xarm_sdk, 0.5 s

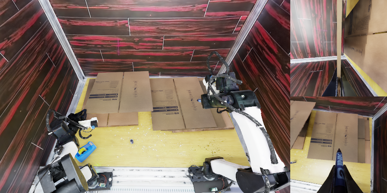R 278 -282 295, 57 4 -82, 8 -100 1, 18. L 330 360 172, 95 -25 -20, -21 0 -98, 5. Camera -120 35 874, 61 -3 -79, -6 -100 -1
right.set_servo_cartesian([277.9, -282.0, 294.8, 179.5, -34.8, 5.0])
right.set_gripper_position(163)
left.set_servo_cartesian([330.4, 360.0, 172.2, -101.6, -3.0, -104.4])
left.set_gripper_position(50)

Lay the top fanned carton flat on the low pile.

right.set_gripper_position(0)
left.set_servo_cartesian([333.4, 411.2, 185.2, -99.8, -2.2, -105.6])
left.set_gripper_position(0)
